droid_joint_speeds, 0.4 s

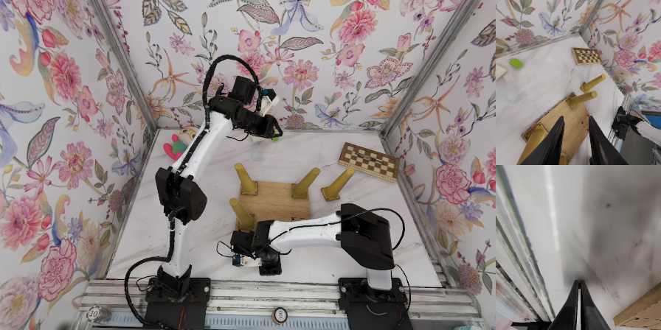R joints 77 114 74 -57 2 -16, 78 9 15, 0 -13 -99, 100 4 0, 5. L joints -26 120 132 -62 34 -4, 418 -8 299, 24 -73 -64, -63 -62 47, 34. Camera -148 75 858, 61 1 -79, 0 -100 -1

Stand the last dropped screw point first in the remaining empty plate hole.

[0.00, 0.01, 0.01, -0.01, 0.00, 0.00, 1.00, 0.00, 0.00, 0.00, 0.00, 0.00, 0.00, 0.64]
